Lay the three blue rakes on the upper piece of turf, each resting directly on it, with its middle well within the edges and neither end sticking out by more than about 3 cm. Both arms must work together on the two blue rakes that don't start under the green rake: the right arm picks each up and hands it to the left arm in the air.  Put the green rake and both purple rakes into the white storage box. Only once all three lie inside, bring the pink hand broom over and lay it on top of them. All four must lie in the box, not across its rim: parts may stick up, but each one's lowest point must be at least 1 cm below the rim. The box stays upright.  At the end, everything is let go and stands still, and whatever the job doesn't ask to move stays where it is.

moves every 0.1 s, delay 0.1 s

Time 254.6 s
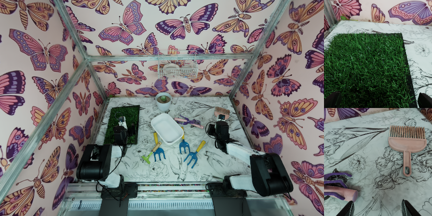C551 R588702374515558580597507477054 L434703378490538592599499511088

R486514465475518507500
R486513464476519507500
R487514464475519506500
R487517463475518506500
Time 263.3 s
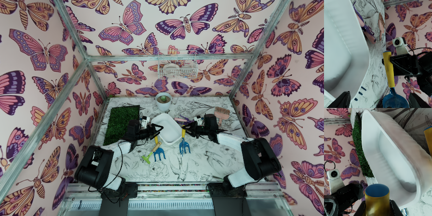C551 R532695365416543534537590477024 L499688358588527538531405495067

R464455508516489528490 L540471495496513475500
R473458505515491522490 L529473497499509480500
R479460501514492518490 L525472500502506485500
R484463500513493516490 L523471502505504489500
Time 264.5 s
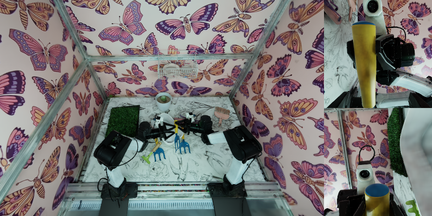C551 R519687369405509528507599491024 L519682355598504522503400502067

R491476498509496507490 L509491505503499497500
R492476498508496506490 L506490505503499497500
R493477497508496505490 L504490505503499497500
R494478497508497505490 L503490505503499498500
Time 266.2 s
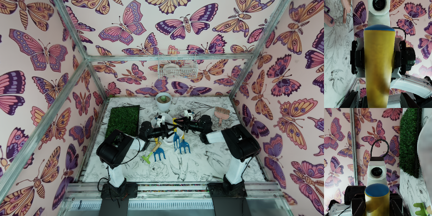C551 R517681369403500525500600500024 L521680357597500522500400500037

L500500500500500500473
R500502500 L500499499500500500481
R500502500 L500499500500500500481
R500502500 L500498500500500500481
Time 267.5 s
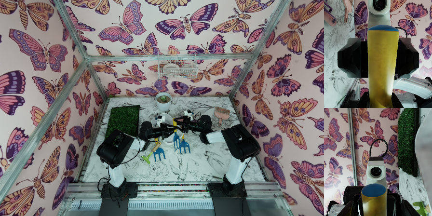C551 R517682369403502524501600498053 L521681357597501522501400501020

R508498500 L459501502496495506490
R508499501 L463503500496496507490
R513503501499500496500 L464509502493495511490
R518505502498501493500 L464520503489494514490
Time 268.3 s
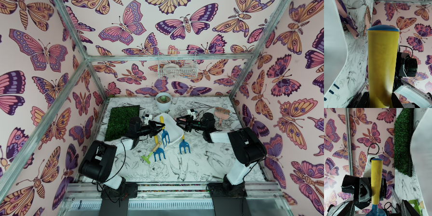C551 R521681369404509526509600499053 L501681362592519535516402513020

R510516509496500487500 L465517509489493514490
R511516509496500485500 L463520508488492515490
R511514509497500487500 L467518506489493514490
R512516509496500485500 L464517507489492515490
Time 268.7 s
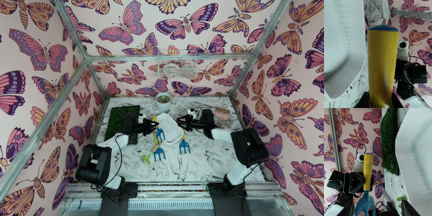C551 R523685372405521524521598496053 L491685366585535540526407525020

R513519509495500483500 L462518507488492516490
R512516508496500485500 L466516506490492513490
R513519508495500484482 L463519507489492514490
R514524507494500482482 L461524506486491515490
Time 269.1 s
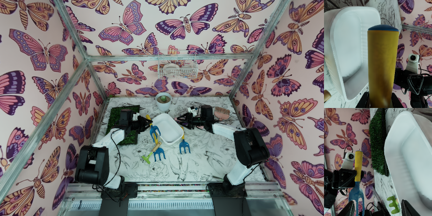C551 R525687374409534523534594496049 L480686370576548544535413535020

R512522507494500485491 L465521506487493514490
R513526508493499484500 L462523507487492515490
R515531507491499482500 L461526505485491515490
R514529506491499484500 L465525504486492513490
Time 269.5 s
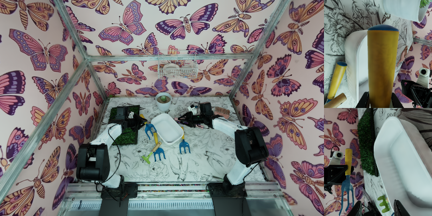C551 R527689377414547521547588496036 L470689375564561546542422545020

R514528505492499483500 L462525505485491514490
R515529504492498482500 L459524505485491515490
R513526505492498485500 L464522504486492513490
R513527504492497484500 L461523504486491514490
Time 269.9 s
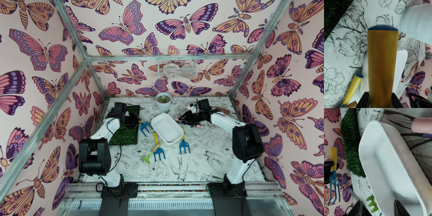C551 R529693379422560518560580495036 L460693379551573545547432557020

R514528503491497483500 L459525503484490515490
R513525502491497485500 L464522502486492513490
R513526502491497484500 L460523503485491514490
R514528500490496483500 L458524502484490515490
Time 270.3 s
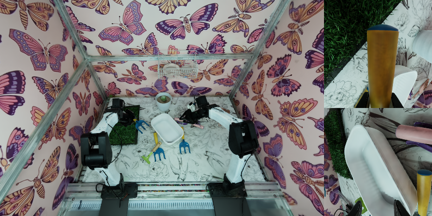C551 R532696382430570514570571495036 L450696384537583542549444567020

R512526500491496485500 L463522501485491513490
R511527498490495485500 L460524500484490513490
R511528496489494484500 L457525499483489514490
R509525496490495486500 L462523499485490512490
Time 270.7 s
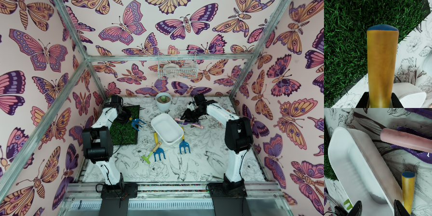C551 R535700385440579509579561495036 L440699388523590537549457575020

R509527495489494485500 L459525498484489514490
R510528494489493483500 L457525497482488514490
R508526495489494485500 L462523497484489513490
R508527492489494485500 L460525495483488513490
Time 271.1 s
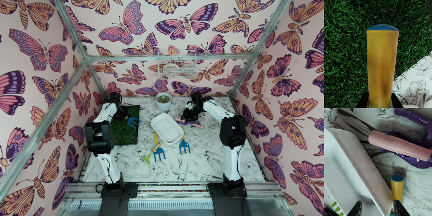C551 R536703387450587503587550499036 L429703393508595531547469583020

R509527489488494485500 L462526491483488513490
R509526491488494486500 L462525494483489513490
R508525490489495487500 L468528490484490511490
R508524488489496489500 L474529487486491509490
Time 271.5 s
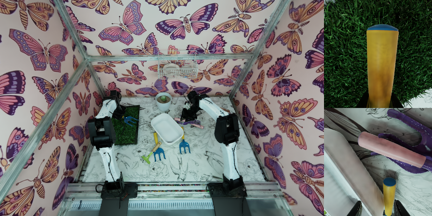C551 R536707388460592497592540503036 L420707397494597523542482589020

R507521487489497490500 L480528484487492507490
R505519489490497492500 L483525485488493506490
R505518490491498493500 L484522488490494505490
R505518489491498493500 L485520488490495505490
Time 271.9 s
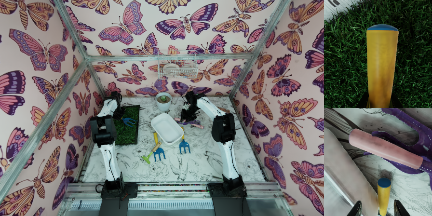C551 R537709387467594493594534505036 L417712397487598517538489592020

R505518490491498493500 L486520488491495505490
R504517491492498494500 L486520487491495505490
R504518490491499494500 L487520487490495504490
R504517489491499495500 L488518488491496504490
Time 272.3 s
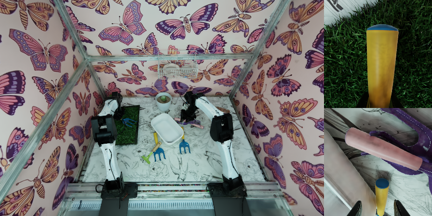C551 R537710387470595491595531507036 L415714397484598514536492593020

R504516490492500496500 L490516487492497503490
R504515490493500496500 L491514485492497502490
R504514491493500496500 L492513485492497502490
R504514490493500496500 L492513485492497502490
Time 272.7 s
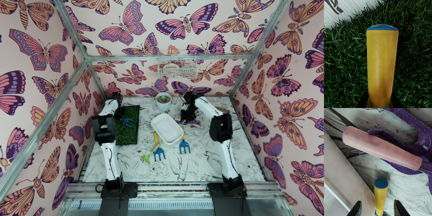C551 R537710387471595490595529507036 L414715398483598513535494593020

R503514490493500497500 L492513485492497502490
R503513492494501497500 L493512487493498501490
R502509494495501498500 L495509489494499501490
R501504497497501499500 L497505493497499500490
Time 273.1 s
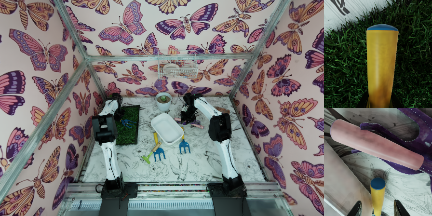C551 R538713385474595485596527506036 L412717396481598509534498594020

L500501496
R500498501 L500501498
R500498501 L501501498
hold
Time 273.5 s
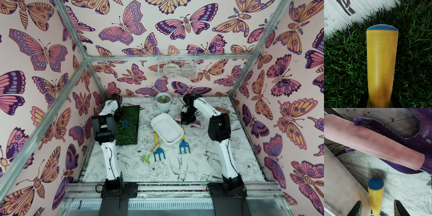C551 R538714384474595483596527506036 L412718395481598507533499594020

hold
hold
hold
hold
hold
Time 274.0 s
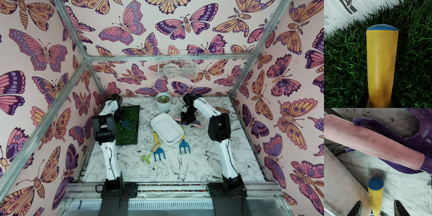C551 R538714384474595483596527505036 L412719394481598507533500594020

L500498501
L500498502
L500498502
L500498502
L500498502
L500498502
L500498502
R497506495498499500500 L500498502
R495512490497499500500 L500498501
R495513490496499500500 L500498501
R493516490497499500500
R492513494
R492515494
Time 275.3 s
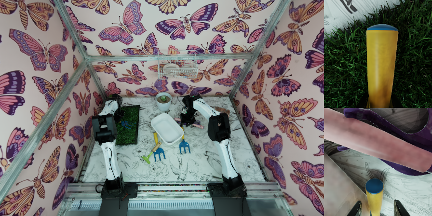C551 R538718382475595481596526505036 L412719394481598507533500594020

R492512495499500501500
R492509498
R493509497
R494511496
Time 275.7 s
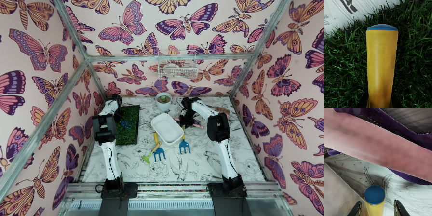C551 R536721381475595481596526505036 L412719394481598507533500594020

R494511495
R494509496
R494506497
R495504497
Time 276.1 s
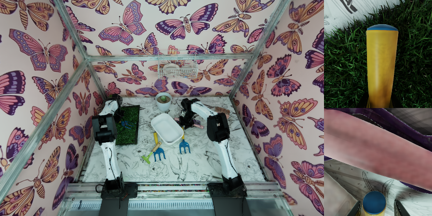C551 R536723381475595481596526505036 L412719394481598507533500594020

R496504497
R497504496
R497504496
R497503496
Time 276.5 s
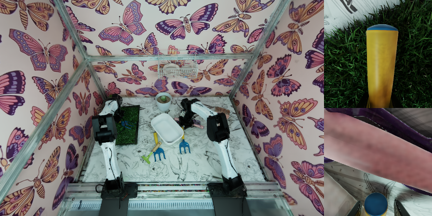C551 R535724381475595481596526505036 L412719394481598507533500594020

R498502497
R499502498
R499502499
R500501499
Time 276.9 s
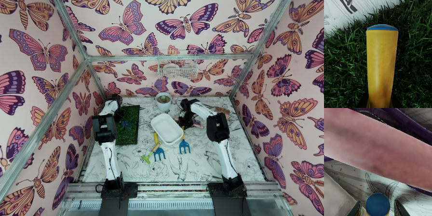C551 R535724380475595480596527505036 L412719394481598507533500594020

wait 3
R500501499499499500464 L500500500500500500522
R500501499499500500464 L500500500500500500522
R501501499499500500476 L500500500500500500518
R501501500499500500476
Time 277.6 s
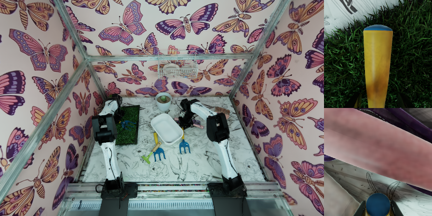C551 R535724380474595480596527505024 L412718394481598507533500594041

R501501500499500500476
hold
R503498500 L500495500
R505495500 L500489500
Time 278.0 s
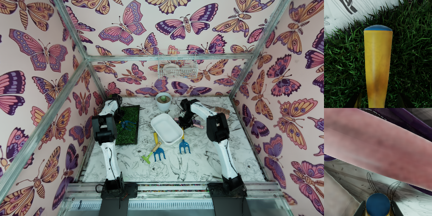C551 R534724380474594480596527505024 L412718394481598507533500594041

R510487501500500502490 L506476498504503496500
R515479502500501504490 L511465495507505493500
R517471503502501510490 L522465487510507489525
R520464504503502514490 L531473481512509486525
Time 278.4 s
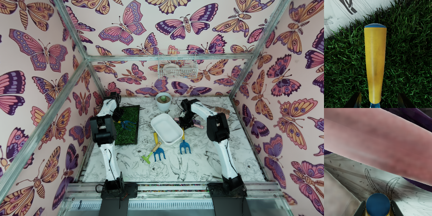C551 R536724379473594477596529504024 L414710394484598513535493594047

R515464503505501513490 L529490484508508488513
R509457504507501515490 L532497489509509487500
R505455503508501517490 L535498492512511485500
R502461502507500515490 L531500492509510488500
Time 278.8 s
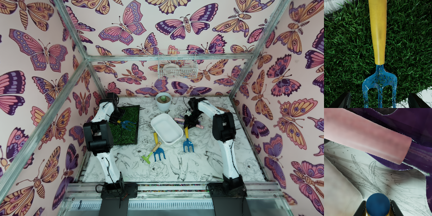C551 R542718379462590477592538499024 L421703386497597522539480590066

R502460501508500517490 L534492493512511487500
R503458500508501518490 L537489495514511486500
R503463499507501515490 L532495493511510488500
R499459499509502517490 L536494493511511486500
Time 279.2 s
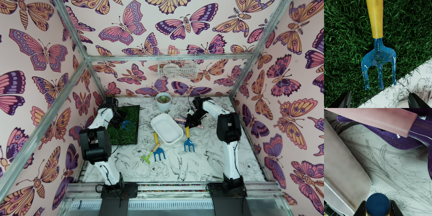C551 R543712377450584478586550497024 L429701380511594532542467585066

R496457496509502519490 L540493493513513485500
R496462496508501516490 L535497493510511487500
R494460496509502517490 L538493491511513486500
R491460494510502519490 L540491492513514485500
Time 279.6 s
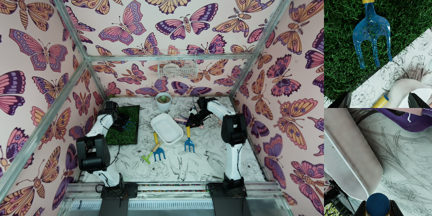C551 R543705374439577481579561495024 L438698376525589539543454577066

R493466494508502516490 L534495492510512487500
R490463494509503517490 L538493491511513486500
R488463494510503519490 L541490491512514484500
R490468494509503516490 L535494491510512487500
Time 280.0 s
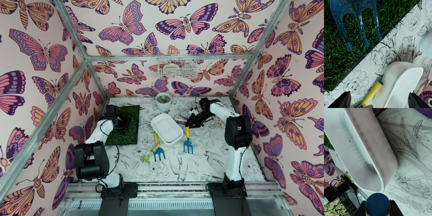C551 R540700370429569483570571495024 L446696371539581544543442569066

R488466494509504518490 L537490490511514486500
R485465494509505520490 L539489488512515484500
R488470494508504516490 L534492490510513487500
R485467495509504518490 L537490488510514486500
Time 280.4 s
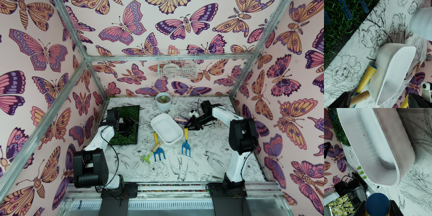C551 R537696365420559486560580493024 L455694366553571545542431559066

R482466494510504520490 L540488487512516484500
R485470494508503517490 L533491489510513487500
R482469493509502518490 L536489487510514485500
R480467494510503519490 L539486486511515484500
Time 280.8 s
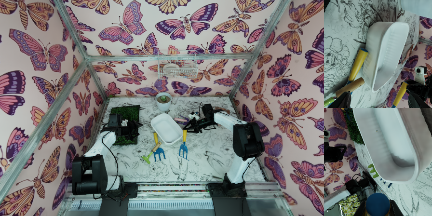C551 R534693361413548491549587491024 L464691361566561544539422549066

R484471494509502516490 L533489488509513486500
R484469495509502516490 L535488486510515485500
R483468499511502517490 L538486485511516483500
R487472497510502514490 L533489487509514486500
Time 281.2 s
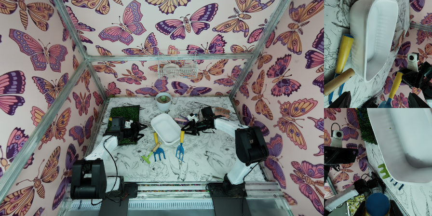C551 R530691358408538494539592490024 L473689357577549540535414538066

R487471497510501514490 L535486485509515485500
R487469499511501515490 L537482485511516484500
R489471499511501513490 L531486485509514487500
R489471498511501513490 L534485483510515486500
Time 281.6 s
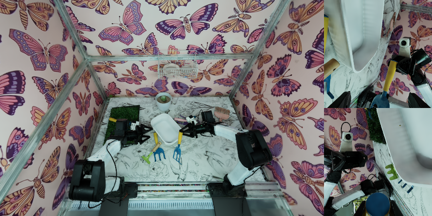C551 R526691355405530497530595488024 L483687352587537533528408529066

R488469498512501513490 L536483483512516484500
R491470498512500512490 L531486485510514487500
R490469497512500512490 L533486484510516486500
R489468497512501513490 L535486485510516485500
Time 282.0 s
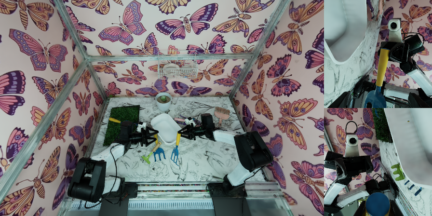C551 R524690353403523498523597488024 L492684347594524524520404518066

R491471497512501511490 L530491485508514488500
R491471496512501512490 L533491483509516487500
R491470498513502512490 L533487485511515487500
R492474497512502511490 L530490486510514488500
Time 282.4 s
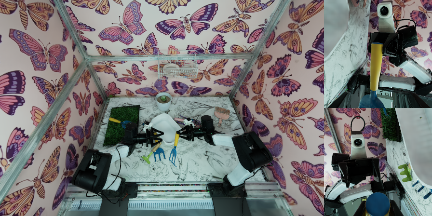C551 R521687350401515499515598489024 L501682343598513513511401511066

R493477499511502510490 L527492486508511491500
R494479501510503509490 L523491489508508493500
R496480502510504508490 L522494490506506495500
R496481502510504507490 L520497494505504496500
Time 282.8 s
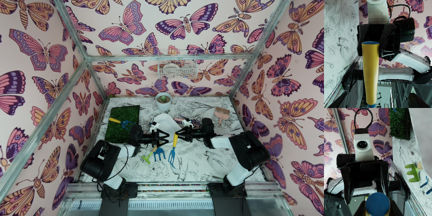C551 R519685348400509499509599491024 L509681339600505503505400505066

R497482502510504506490 L517498498504502496500
R498483503509504506490 L515498500504501497500
R498485502509504505490 L514498500504501497500
R498486502508504505490 L514498500504501497500
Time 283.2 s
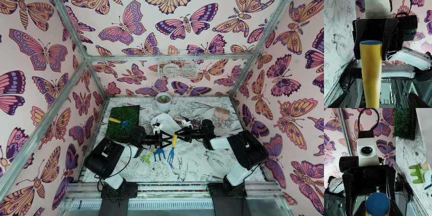C551 R518684348400506499506600492024 L514680337600503500503400504066

R498486502508504505490 L514499500503502497500
R499486502508504505490 L513500500503502498500
R500486503508504505490 L510499501503501498500
R500485503508503504490 L507499501503501498500
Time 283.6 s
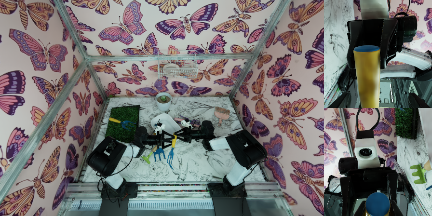C551 R517684347400504499504600492024 L516680337600502499502400503066

R500486504508503504490 L506500501503501498500
R500486503508503503490 L505501501
R500487503508503503490 L505501501
R500489502506502503490 L505501500
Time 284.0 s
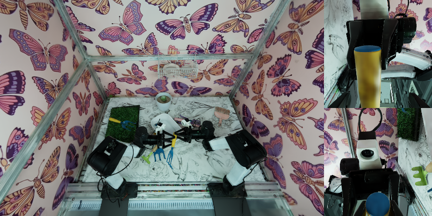C551 R517683348400503501503600494024 L517680337600501499501400502066

R501490501505501502490 L504500500
R501492500504501501490 L503499499
R501495499
R500497499
